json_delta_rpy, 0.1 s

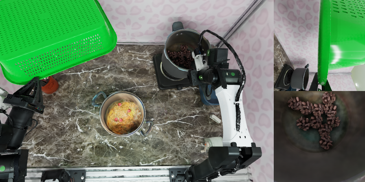R 458 -306 211, 42 6 -91, 22 -97 4, 49. L 340 288 416, 98 -20 -3, 3 -2 100, 8. Camera 150 0 920, 31 -5 -95, -1 -100 5

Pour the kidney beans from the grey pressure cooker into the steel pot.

{"right": {"position": {"x": 0.0, "y": -0.3, "z": 0.2}, "rotation": {"roll": 0.0, "pitch": 0.0, "yaw": 0.2}, "grip": 0.07}, "left": {"position": {"x": 1.2, "y": 1.7, "z": 4.4}, "rotation": {"roll": -0.2, "pitch": 0.0, "yaw": 1.0}, "grip": 0.00}}
